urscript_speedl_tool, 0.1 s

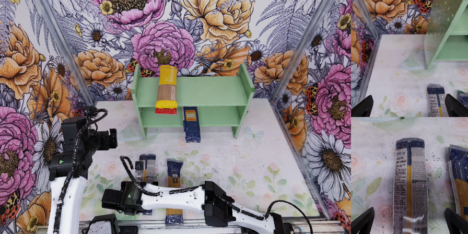R -142 803 309, -2 76 65, 100 3 0, 94. L -274 589 422, -2 57 82, 100 1 2, 94. Camera 894, 0 77 64, 100 0 0

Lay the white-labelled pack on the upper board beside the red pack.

speedl(in_tool([0.000, 0.004, -0.005, -0.04, -0.05, 0.03]), a=5) # right
rq_move(1) # right
speedl(in_tool([0.000, 0.000, 0.000, 0.00, 0.00, 0.00]), a=5) # left
rq_move(1) # left
